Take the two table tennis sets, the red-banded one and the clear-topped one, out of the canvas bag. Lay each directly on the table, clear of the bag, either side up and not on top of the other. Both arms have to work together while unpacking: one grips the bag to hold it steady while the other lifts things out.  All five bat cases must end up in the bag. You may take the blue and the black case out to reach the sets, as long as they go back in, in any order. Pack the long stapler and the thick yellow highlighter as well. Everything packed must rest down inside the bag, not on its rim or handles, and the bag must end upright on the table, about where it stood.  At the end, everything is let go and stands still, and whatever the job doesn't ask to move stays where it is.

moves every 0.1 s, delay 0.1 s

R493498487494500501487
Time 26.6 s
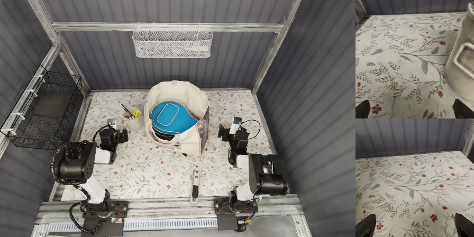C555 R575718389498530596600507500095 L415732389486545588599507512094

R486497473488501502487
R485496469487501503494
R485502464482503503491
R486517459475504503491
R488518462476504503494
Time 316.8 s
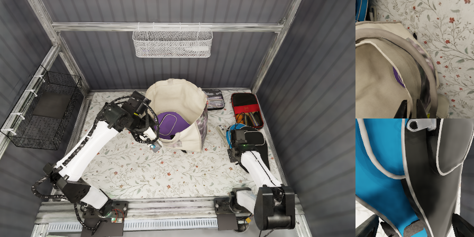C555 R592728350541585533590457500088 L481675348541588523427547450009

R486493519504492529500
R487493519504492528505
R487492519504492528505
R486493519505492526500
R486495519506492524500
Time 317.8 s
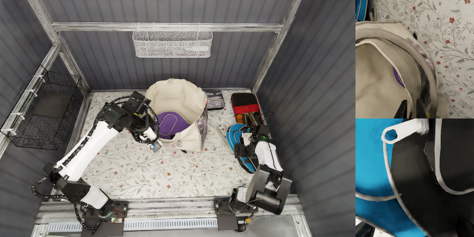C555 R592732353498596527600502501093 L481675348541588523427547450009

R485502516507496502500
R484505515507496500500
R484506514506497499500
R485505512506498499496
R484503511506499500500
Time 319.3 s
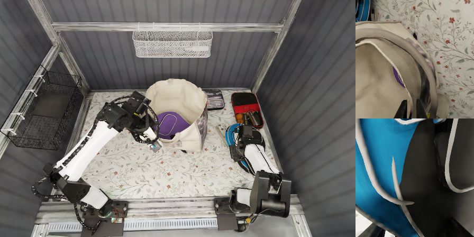C555 R588733355520593531597478505068 L481675348541588523427547450009

R484500507507500499491
R484500507507501499493
R484500507507501498491
R484500507507501498494
R484500507507501497491
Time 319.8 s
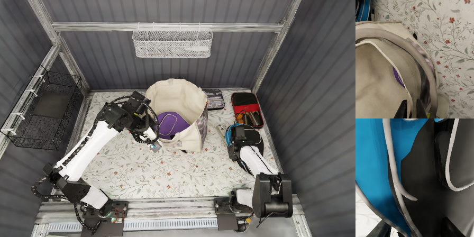C555 R587733355531589533594466504056 L481675348541588523427547450009

R484500507507501497493
R486500507506501500500
R488501507505501504500
R490502506505501506500
R489502506504500506500
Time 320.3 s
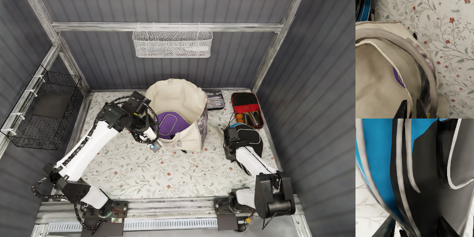C555 R585732355539585536591458502049 L481675348541588523427547450009

R489502506504499506500
R489502506504499506500
R489502505503499506500
R491501505503499505500
R492501504502498505500
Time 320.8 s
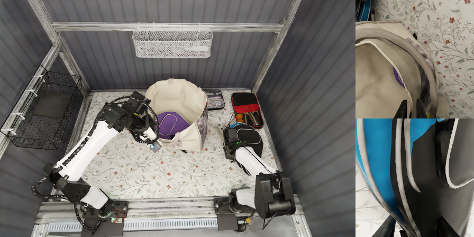C555 R585732356539584537591458500049 L481675348541588523427547450009

R493502502501498504500
R494502501500498503500
R495502500
R496502499
R497502498
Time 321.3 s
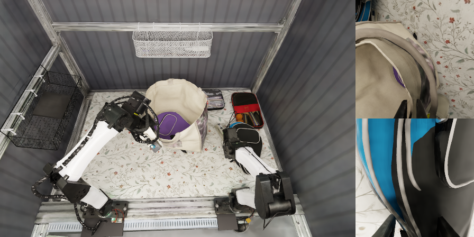C555 R583732357537584539592460499049 L481675348541588523427547450009

R498502498
R498502498
R499502497
R499502497
R500501497
R500501497
R500501497
R500501497
R500501497
R500501498
hold
R500502498496499495500
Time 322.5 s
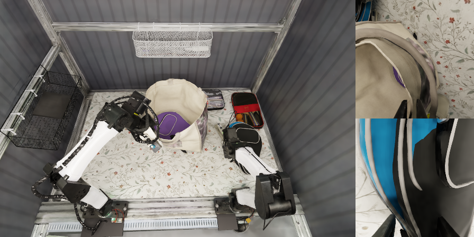C555 R583732358535585540592462500049 L481675348541588523427547450009

R500504498493498489500
R501505498491498484500
R505505497490499481500
R508505496493500481500
R508504497496500480500
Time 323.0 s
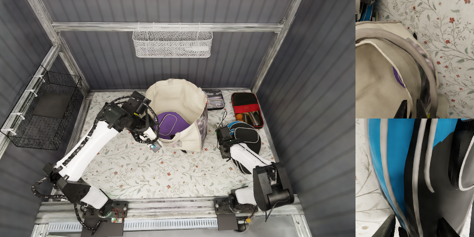C555 R581733358545582536586450508049 L481675348541588523427547450009

R509504497500500480500
R510504498504499479500
R511503499507499479500
R511503500508500479500
R511502501509501479500
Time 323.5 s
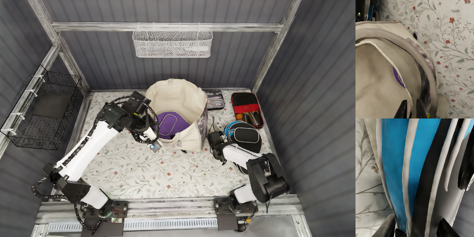C555 R581735357560569539572431511049 L481675348541588523427547450009

R511501502510501479500
R511500502512501480500
R511499502512501480500
R510497503512501483494
R510496503512501485494
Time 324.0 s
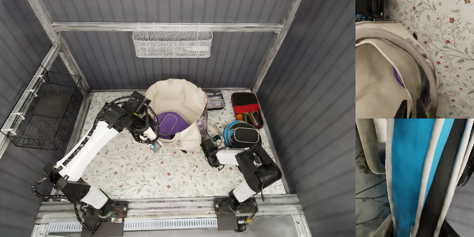C555 R583736357574549547552415506047 L481675348541588523427547450009

R509494502511502490493
R507493502510502494500
R507491502508503497495
R507490501508503498500
R507489501508503498495
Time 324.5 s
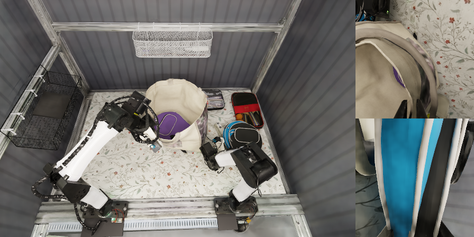C555 R585735357577538551545411499039 L481675348541588523427547450009

R508488501509503499500
R508486502509504498495
R508485502510504498500
R509483503510504498494
R510482502511505498505
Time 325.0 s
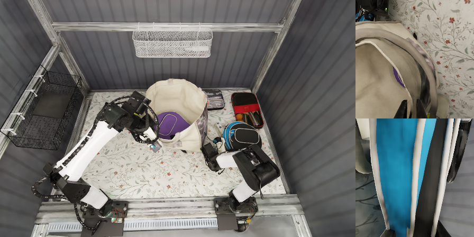C555 R585735356576539552547412497035 L481675348541588523427547450009

R510481503512505498490
R510480504513506497490
R509480504513506496467
R509481505512506496468
R509482505512506496468
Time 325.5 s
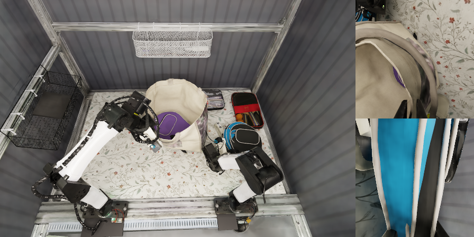C555 R586734355575540552549413497032 L481675348541588523427547450009

R509481505512506496490
R508482505512506496490
R509482505512506496490
R508482505512505496490
R506483504510504496490
R503486503508503496490
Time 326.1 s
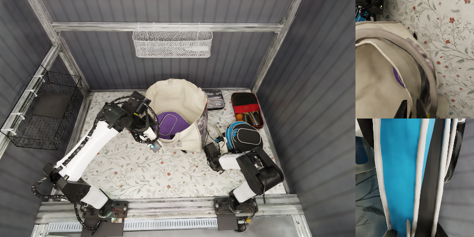C555 R587733356577538552549413492031 L481675348541588523427547450009

R502489502506502496490
R502492502504502496490
R501494501502501497490
R501495500500500497490
R501496500
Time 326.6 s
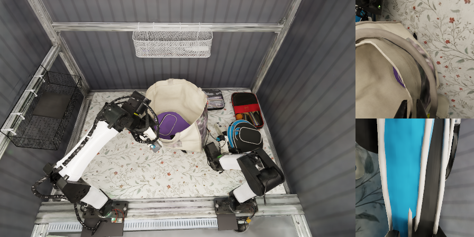C555 R587731357578534553548414485028 L481675348541588523427547450009

R501497500
R501497500
R501498500
hold
hold
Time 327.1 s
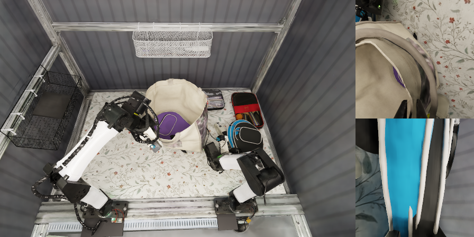C555 R588730357578533552546413485028 L481675348541588523427547450009

hold
hold
R501489499499500502490
R502478499498500504490
R502469499497500506490
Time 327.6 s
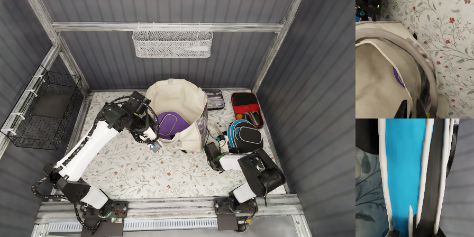C555 R588728357578533553546412486027 L481675348541588523427547450009

R502469498494499507490
R501473498488496507490
R501475499485493507490
R498470505484489508490
R494465510484485509490
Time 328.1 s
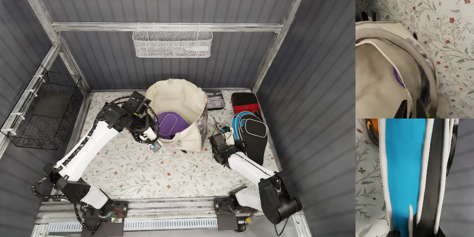C555 R589711358576537554552416485027 L481675348541588523427547450009

R490462515483481510490
R488461518483478509490
R485462519483475508490
R483462519484473508490
R481461520486470508490
